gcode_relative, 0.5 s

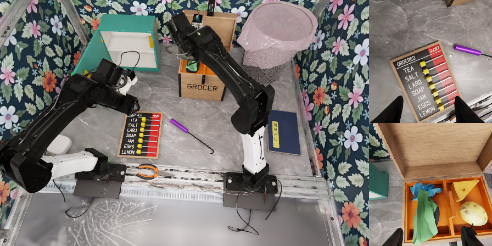R 423 -46 276, 69 -8 -72, -12 -99 0, 66. L 214 184 191, 33 -27 -91, -38 -92 14, 62. Camera -197 -49 878, 46 3 -89, 7 -100 0

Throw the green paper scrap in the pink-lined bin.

T1 G91 G1 X2.2 Y9.2 Z2.2 A-0.2 B-0.5 C-0.8 S66.0
T2 G91 G1 X0.0 Y0.0 Z0.0 A0.0 B0.0 C0.0 S61.7
